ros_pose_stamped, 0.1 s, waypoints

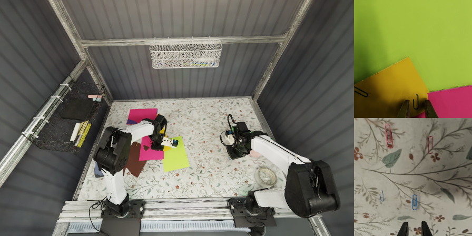R 243 -268 61, 13 4 -99, 24 -97 0, 16. L 317 137 19, -3 -13 -99, -99 17 0, 18. Camera -79 23 821, 62 2 -79, -1 -100 -3
right_pose: {position: {x: 0.2426, y: -0.2675, z: 0.0613}, orientation: {x: -0.990, y: -0.123, z: -0.068, w: 0.011}}
right_gripper: {position: 0.0160}
left_pose: {position: {x: 0.3172, y: 0.1367, z: 0.0186}, orientation: {x: 0.642, y: -0.763, z: 0.043, w: 0.054}}
left_gripper: {position: 0.0181}

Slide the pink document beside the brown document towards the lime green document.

right_pose: {position: {x: 0.2426, y: -0.2669, z: 0.0614}, orientation: {x: -0.990, y: -0.125, z: -0.068, w: 0.011}}
right_gripper: {position: 0.0166}
left_pose: {position: {x: 0.3137, y: 0.1359, z: 0.0328}, orientation: {x: 0.643, y: -0.763, z: 0.040, w: 0.057}}
left_gripper: {position: 0.0166}
